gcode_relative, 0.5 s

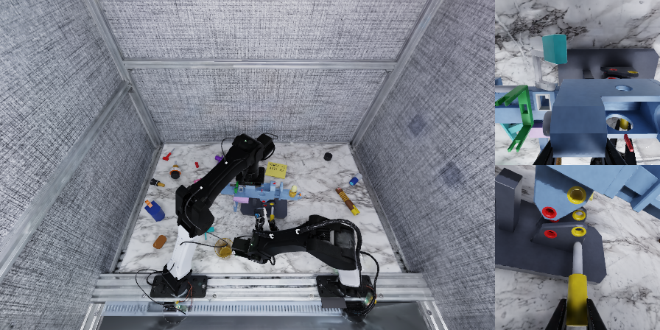R 225 -45 59, 84 -31 -45, -9 -89 45, 16. L 324 42 194, 12 -2 -99, -10 -99 0, 39. Camera -132 55 878, 63 0 -78, 0 -100 0

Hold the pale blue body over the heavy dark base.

T1 G91 G1 X0.0 Y-0.4 Z0.0 A0.0 B0.2 C0.0 S0.6
T2 G91 G1 X0.1 Y-0.3 Z0.5 A-0.1 B0.0 C0.0 S25.0
